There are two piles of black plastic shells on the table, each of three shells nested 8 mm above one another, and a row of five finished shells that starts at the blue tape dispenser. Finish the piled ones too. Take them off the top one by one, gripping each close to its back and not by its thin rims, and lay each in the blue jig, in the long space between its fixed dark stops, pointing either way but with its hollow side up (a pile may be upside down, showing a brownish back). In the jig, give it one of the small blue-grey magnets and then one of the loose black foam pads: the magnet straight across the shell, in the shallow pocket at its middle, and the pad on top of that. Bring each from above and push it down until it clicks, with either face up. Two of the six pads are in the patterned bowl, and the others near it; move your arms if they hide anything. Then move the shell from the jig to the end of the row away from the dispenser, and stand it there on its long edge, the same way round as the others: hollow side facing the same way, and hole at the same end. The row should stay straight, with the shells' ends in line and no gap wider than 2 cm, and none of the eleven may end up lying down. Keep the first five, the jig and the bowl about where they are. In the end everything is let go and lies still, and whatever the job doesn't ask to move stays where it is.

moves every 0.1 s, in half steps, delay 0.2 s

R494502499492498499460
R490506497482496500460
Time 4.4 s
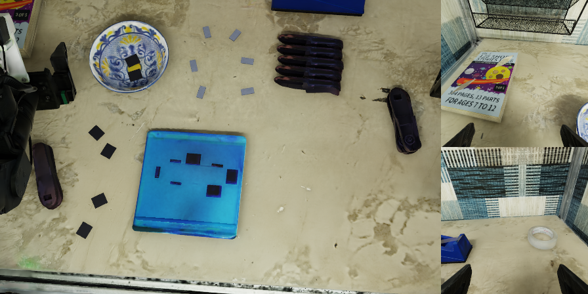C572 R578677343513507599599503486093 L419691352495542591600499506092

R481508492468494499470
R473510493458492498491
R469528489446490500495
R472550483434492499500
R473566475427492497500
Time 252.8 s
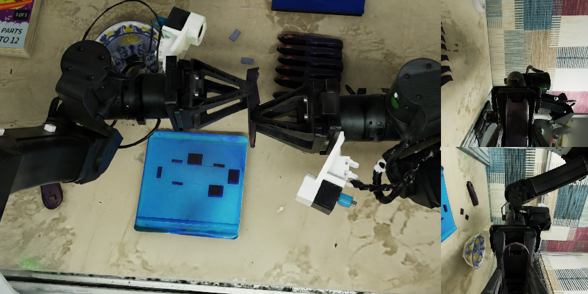C572 R499668315400501502499400500026 L499667322600500499500400499038

R501494492504496504490 L498494502
R501494492504496504490 L498494502
R513494493 L481494506
R528498497 L465494508504498500500
R538500496 L454496505
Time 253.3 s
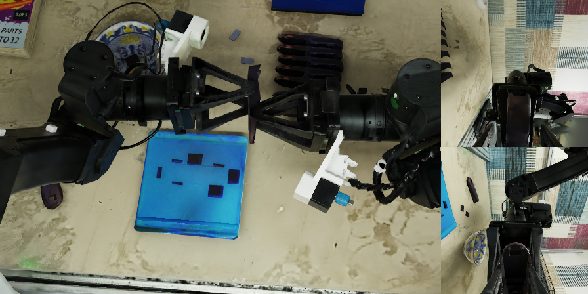C572 R499668315400501504499400499026 L500668321600500497500400501048

R542498498 L448494503
R521498490494500497490 L446492502510492501480
R501498486489504493490 L444490500517486504480
R486504485482512486490 L432492501521476510489
R477518492474522479490 L420500506526468517500
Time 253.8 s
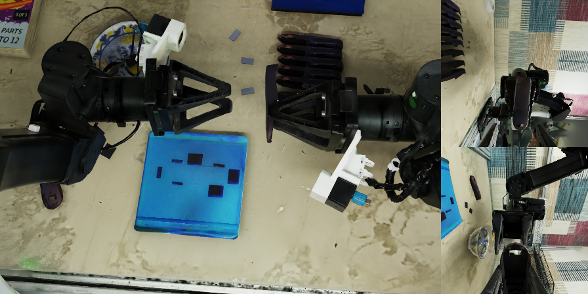C572 R504668315400501505499400500026 L491671322600502500502400504034

R484526500476522480490 L437504508522472516500
R487536507471526477490 L435516513520470522500
R487542509467532473490 L429526513517468528500
R481540506463534470490 L415532515518464538500
R479534506465536469490 L409532513519464544500
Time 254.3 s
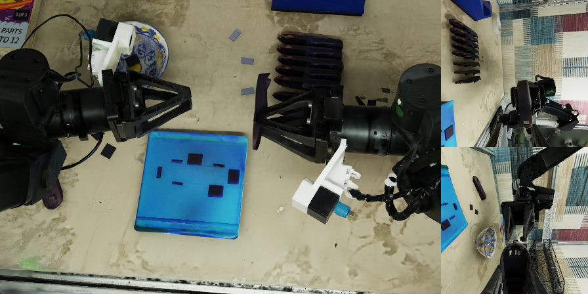C572 R500670313402514515489402514026 L477671323598511519513401495029

R479532514463540470490 L413538511515470551500
R482530518463542470490 L414542509511474553500
R484528518463544470490 L418538508512480557500
R486526516463544470490 L420532506512482559500
R486524516463544470490 L422528504510488561500
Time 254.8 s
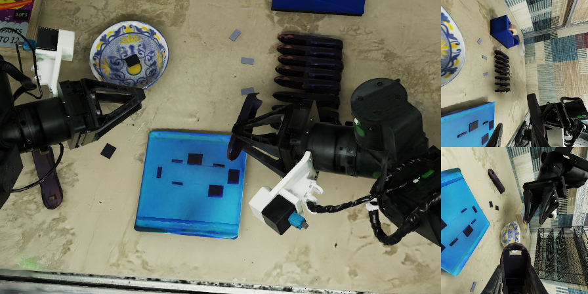C572 R494675311410534527476409534026 L462675325587531538537407492029

R487524513463544470490 L422526504508492563500
R487528513463544470490 L424522504505496564500
R487538509461544468490 L426522500503500564500
R491544507461542468490 L427522497501506564500
R490542505461542468490 L429524495497508565500
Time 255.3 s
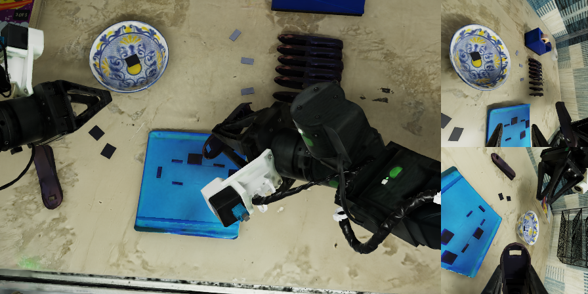C572 R488678312427557537471424559026 L448680327567559545569428492029

R492538505463542468490 L431526495492512563500
R490536501463542468490 L435524493490514563500
R492536497463542468490 L437520492488518562500
R493538495463542468490 L439516492486522560500
R495538492462542466490 L443514492482524558500
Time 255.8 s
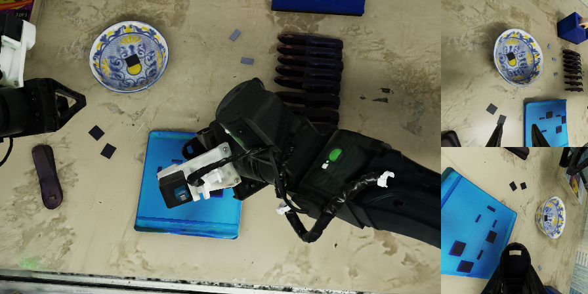C572 R482684312447577537473444579026 L437684327546580538589455489029

R495538492462542466490 L447514489480528556500
R497538488460540466490 L452512485477530553500
R499538486460540466490 L452510483475532551500
R502538482460540464490 L456506482473534547500
R502538480460538464490 L460504482470536545500
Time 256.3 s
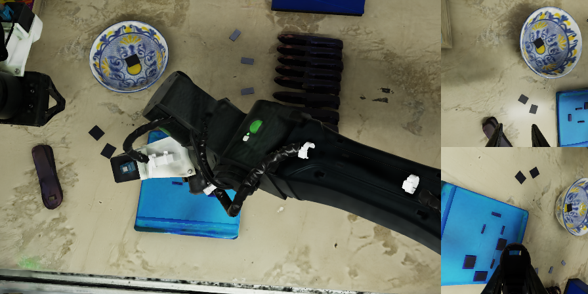C572 R477688312467590530484464592026 L430687328526593525596479480029

R504538476460538462490 L464502480468538543500
R507538473460538462490 L468498477468538541500
R509536471460536462490 L473496477475528531500
R515532468462532464490 L479492476482518520500
R519528466465528469490 L484490478489510513500
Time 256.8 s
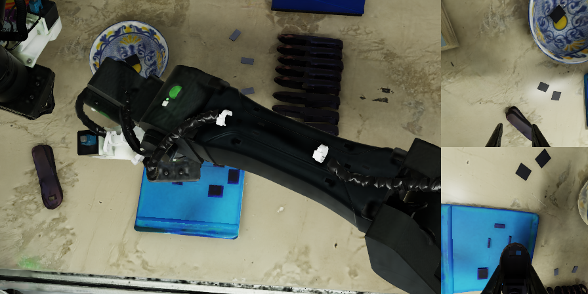C572 R471693312488598517500483599026 L425689329506600507592496462029

R525526465471518475490 L486490485493506509500
R531526467478512480490 L491490489495506507500
R525528473482506484490 L491490491497504506500
R518530480487504487490 L493492493496504504500
R514530482487502489490 L497494494
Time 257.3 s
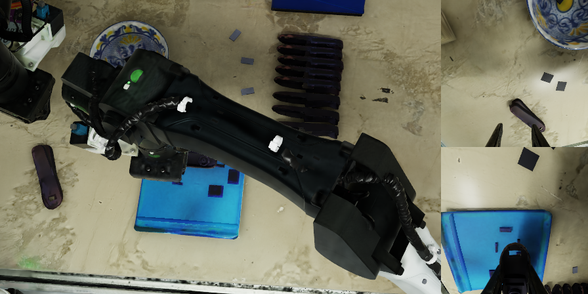C572 R471696311501600506512494599026 L424689327502600501590499457029

R513526485489502491490 L500496498
R511522485489502493490
R511520485489502493490
R511520485489502493490
R513520485489500493490
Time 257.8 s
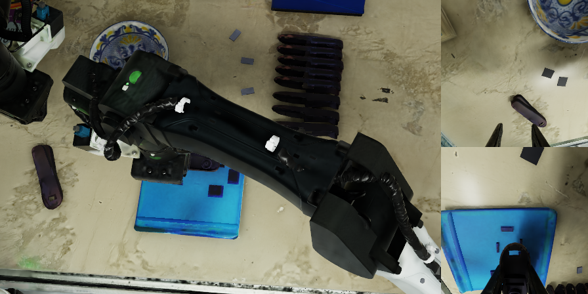C572 R472697310503600504513495599026 L423688326500600500590500456029

R511518487491500493490
R509512491493500495490
R508508495496500496490
R504500498
hold
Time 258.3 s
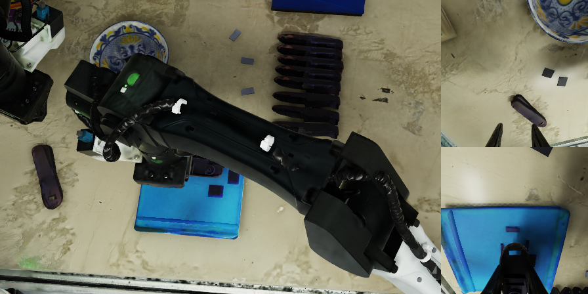C572 R473700309506600500513499599026 L423688326500600500590500456029

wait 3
R502508502500500498490
R502514502
R504520502500500496490
R504524502
R500522504502500496490
R497522506
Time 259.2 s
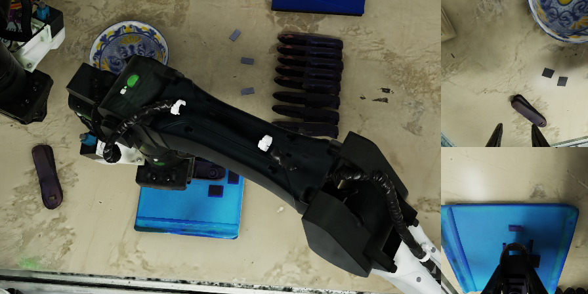C572 R474701308508600499513501599026 L423688326500600500590500456029

R495520509
R495516509
R495514509
R497512508
R495506511
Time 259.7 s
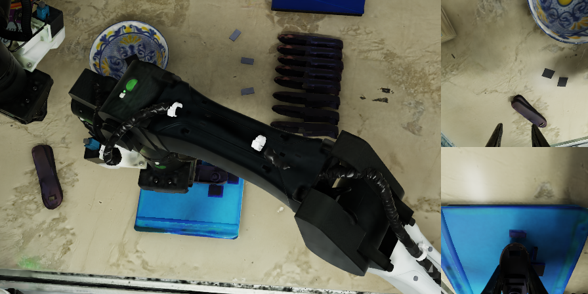C572 R475705307510599497513502599026 L423688326500600500590500456029

R495502511
R495504509
R493504509
R495504509
R495504509
R495502509
R497502506
R497502506504500502514
R497502506
R497502506
R500496502500500500491
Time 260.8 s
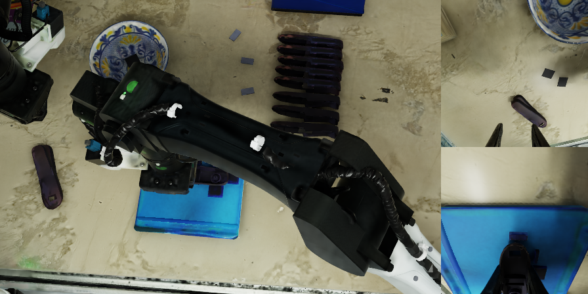C572 R474706307509600498513501599033 L423688326500600500590500456029

R500494500500500500491
R500494500500500500494
R502494496
R502496496
R502494498
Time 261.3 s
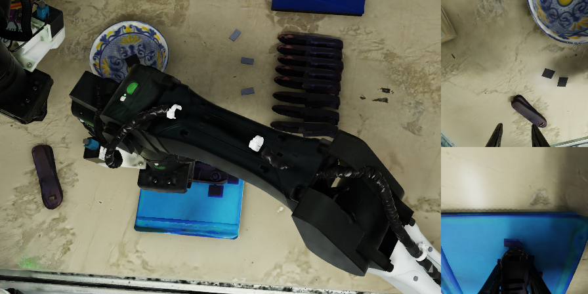C572 R474706308508600500513499599030 L423688326500600500590500456029

R506496503
R509496507
R509496509
R509496509
R507496505
R504498504
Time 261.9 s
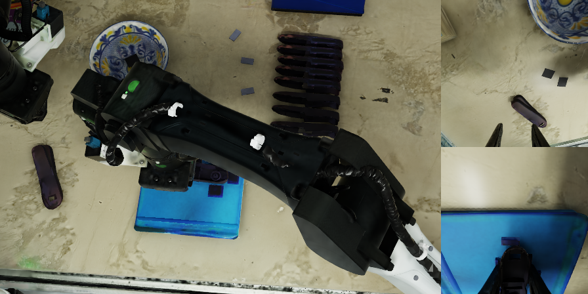C572 R474706309509600499514499599030 L423688326500600500590500456029

R504496504
R504498504
R502498504
R502498504
R502498504
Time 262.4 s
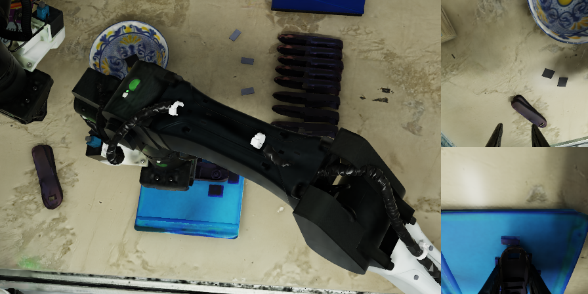C572 R474706309509600499513500599030 L423688326500600500590500456029

R502498502
hold
hold
hold
R500498500500500500513
R500498500500500500513
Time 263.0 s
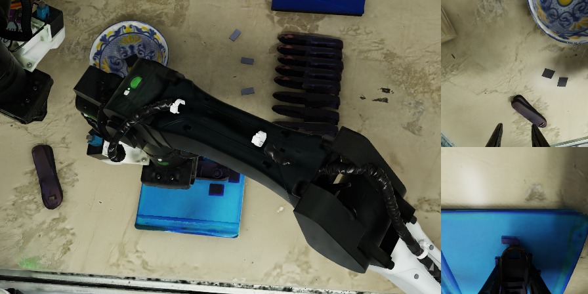C572 R475706309509600499513500599030 L423688326500600500590500456029

R500498500500500500508
R498498496
R495498494
R496498496
R492472499500500504500 L512496521502502500500
R490446501503500508500 L526494542506502499500
R490440501503500508500 L543490562508504499500
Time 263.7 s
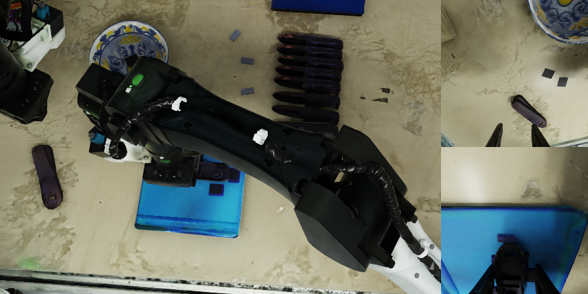C572 R475706310509600499513500599042 L423688326500600500590500456029

R496448496 L551490567508504497500
R501454494 L553490569510502497500
R501466494 L537494544506500497500
R515482492496504502496 L538496540506498497500
R527494493492508505500 L547498545506500497500
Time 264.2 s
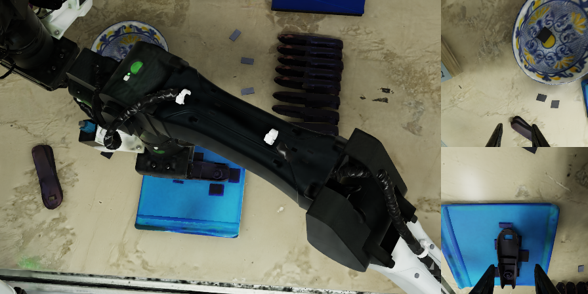C572 R474696312505600501513498599042 L433686340501600506587502450029

R536494494491510507500 L560498558508502497500
R516484502495510513500 L544500540
R517476506494514521500 L546502536504500498500
R526476501488516523500 L550500539506498495500
R542478494482520524500 L564500552508500495500
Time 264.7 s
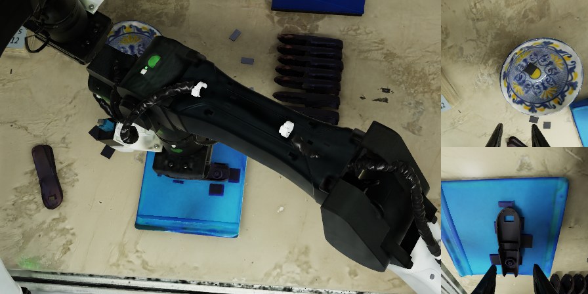C572 R481697311507600497518502598039 L444686348503599510585503447029

R524478500488516523500 L550504535
R522478500488516523500 L553506531504500496500
R524480496487516526500 L557506530504500496500
R537482490483518526500 L571506541505500493500
R523482494486514522500 L555508527504500496500
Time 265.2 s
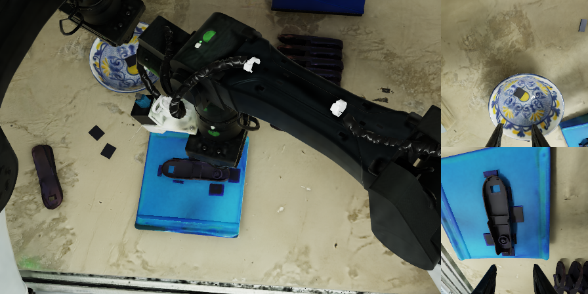C572 R491695311498599487528513595039 L454686357505599514584504445029

R524476500488516523500 L556510520504500496500
R524474498489516525500 L561510522503500494500
R537474490485518528500 L576510532505500493500
R523474494488512523500 L559510522503500494500
R524472498489514525500 L562516514501502494500
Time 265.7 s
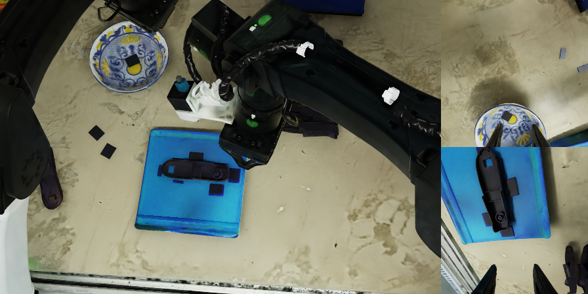C572 R501692310487597479538524589039 L468687363508598518582504443029

R524476496487514526500 L562516512501500494500
R537476488483516526500 L578516520505502491500
R523476494488512521500 L560516512503500494500
R525474493488512523500 L565518505501502492500
R527474489486512524500 L569518507503500492500
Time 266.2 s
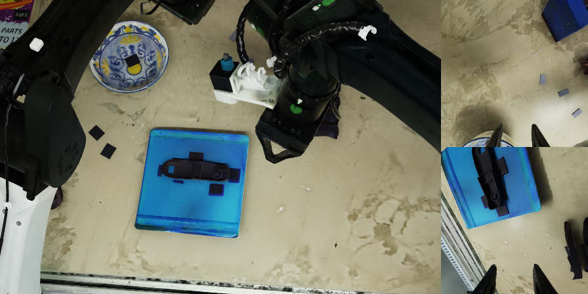C572 R509689312476594475545533583039 L480690366511597520580503440029

R537474484483514526500 L580518514505502489500
R527476489486512522500 L563518508503500492500
R529474487484514522500 L539524504501500494500
R529474485482514524500 L512524503
R532474481480514524500 L503524508
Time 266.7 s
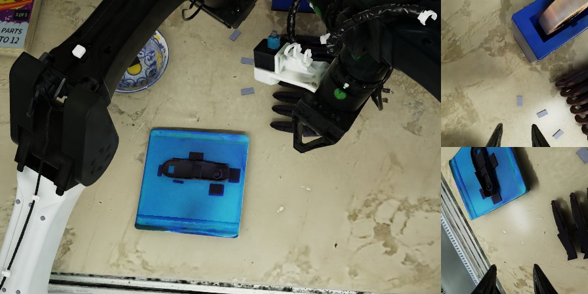C572 R517686314465590473551543575039 L494693366515596522578502437029

R526476483484512522500 L497524506
R516476482486510520500 L499512508
R510478481488508519500 L499506508
R508480481488508517500 L499504506
R508482483488508517500 L496504504
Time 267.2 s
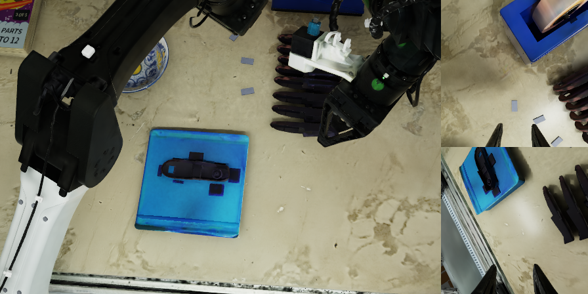C572 R525683314455584470553552566039 L495696366515596522578502437029

R509482485490508517500 L496504504
R506482483490506517500 L496500504
R506482483489506515500 L497494506
R503482486491506515500 L496494504
R498484484493504513500 L498496500
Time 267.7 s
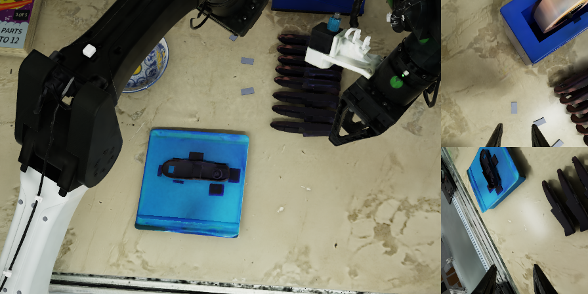C572 R528682313449580469554558561039 L496697366516596522578501438029

R494486484495502511500 L500496498
R492488485495500511500 L502494498
R490488485495500509500 L502492500
R491488487495502509500 L502490500
R491488487497502508500 L502490500
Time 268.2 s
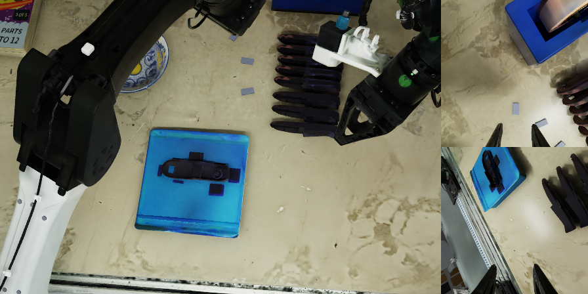C572 R529681313447579468553560559039 L495698367516596522579501438029

R493490489497502506500 L502490500
R495492492 L502490500
R498496496 L502490500
L502492500
L502492500
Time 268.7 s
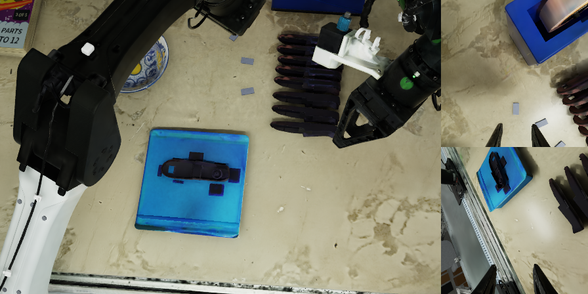C572 R528679312444576467552563558039 L495698367516596522579501438029

L500492500
L500492502
L500494502
hold
hold
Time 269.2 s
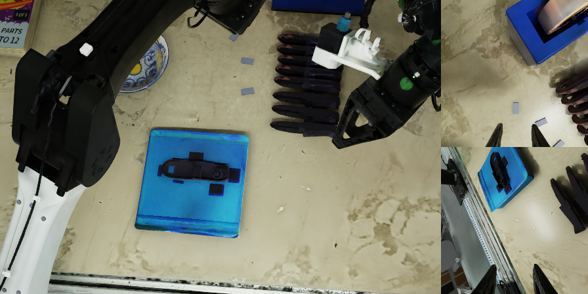C572 R528679311444576467552563558039 L495697367517596522579501438029

hold
hold
hold
L500504500
L500506498
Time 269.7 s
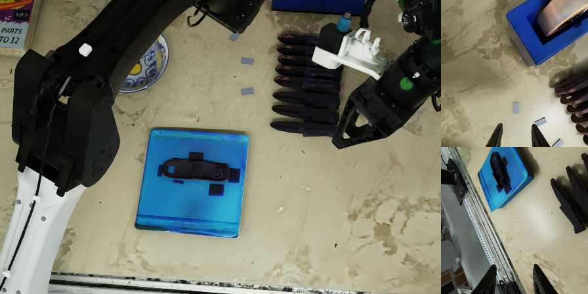C572 R528679311444576467552563558039 L495696367517596523579501438029

L498506500
L498530500
L498550500
L498554500
L500550502
L503538510
L503540508
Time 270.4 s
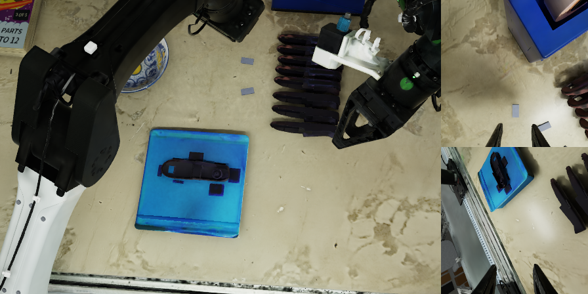C572 R528679311444576467552563558039 L494702366516597521579501438029

L501540506
L498538504
L498536502
L498536500
L496534500
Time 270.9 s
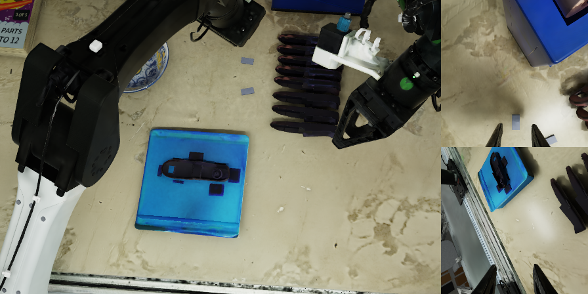C572 R528679311444576467552563558039 L495707367517596523579501438029

L496536500
L496538498
L496534498
L494532497
L494530497
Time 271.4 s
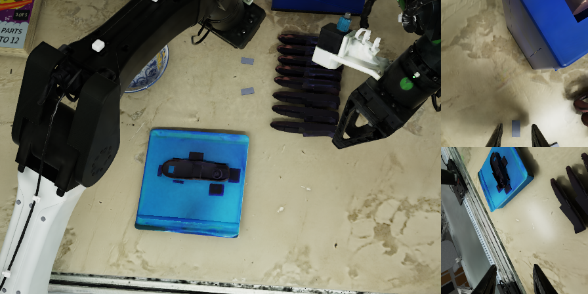C572 R528679311444576467552563558039 L495709368518596524579501438029

L493530495
L493530495494498503500
L493530495494498505500
L493528495
L494526497
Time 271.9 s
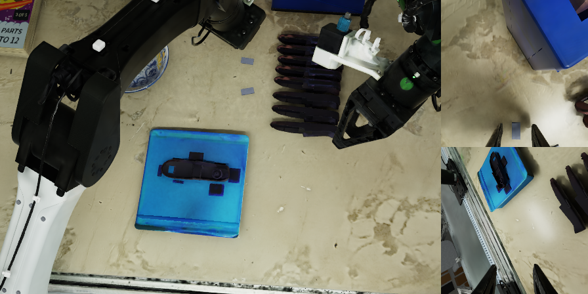C572 R528679311444576467552563558039 L496709368518595524579501438029

L494526497
L494524497
L496514498
L496510498
L496508498
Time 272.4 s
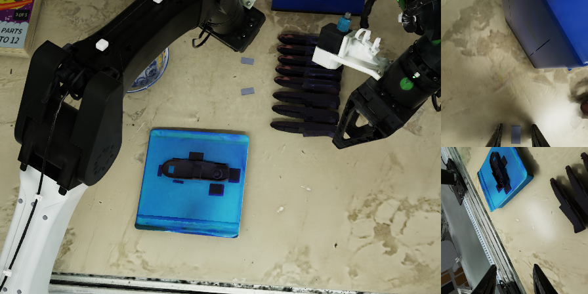C572 R528679311444576467552563558039 L495711367517596523579501438029

L498510498498500500472
L498508498498500500472
L496508496498500502490
L496508496498500502492
L496510496498500502492
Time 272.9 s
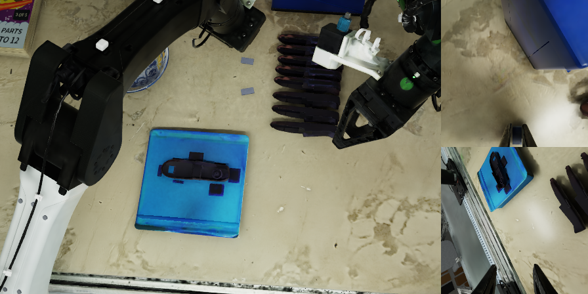C572 R528679311444576467552563558039 L496711367517596523579501438009

L496510496498500502492
L498466500500500500492
L500424502504500498492
L500388500
L502358502506500497492
L495388474504494498492
L486434445498488498492
L475480410492482501492
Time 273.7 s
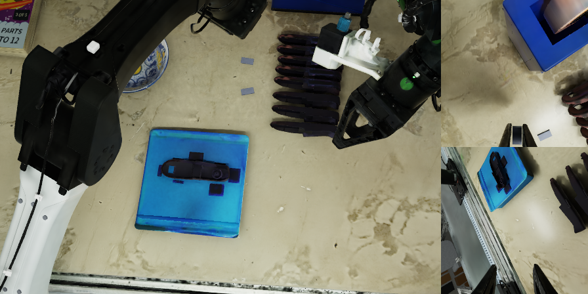C572 R528679311444576467552563558039 L497697369519595526579501439009

L479476412498478498492
L494458424507478493492
L503440435515476488492
L500440440517474488492
L495448436515472488492
